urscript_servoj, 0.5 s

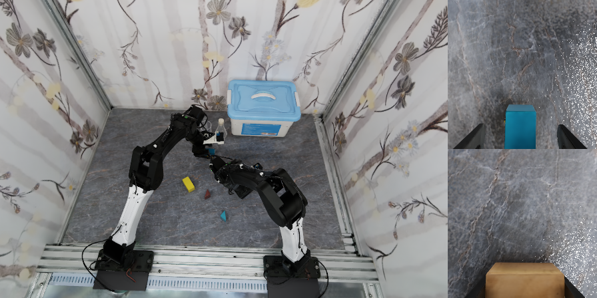R joints 40 116 74 -51 30 97, 313 -142 23, 28 -42 -87, -82 -57 1, 59. L joints -22 147 133 -64 29 63, 470 27 49, -2 -48 -88, -100 0 2, 66. Camera -112 -39 974, 54 0 -84, 3 -100 2
servoj([0.7061, 2.0213, 1.2853, -0.8934, 0.5200, 1.6873]) # right
rq_move(95) # right
servoj([-0.3875, 2.5731, 2.3297, -1.1192, 0.4983, 1.0999]) # left
rq_move(75) # left

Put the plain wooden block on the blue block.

rq_move(123) # right
servoj([-0.3480, 2.5403, 2.4342, -1.2731, 0.5159, 1.1456]) # left
rq_move(74) # left
